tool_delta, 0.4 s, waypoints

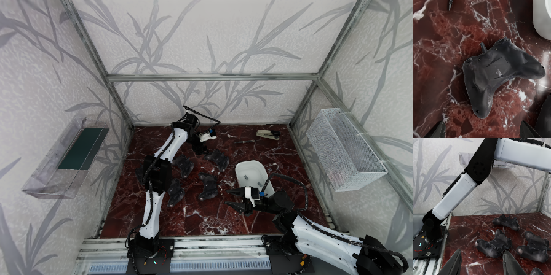R 89 671 228, -98 -8 16, 17 -4 99, 40. L -4 788 548, 55 83 11, 24 -3 -97, 72. Camera 912, 0 79 62, 100 0 0

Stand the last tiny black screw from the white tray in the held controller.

done
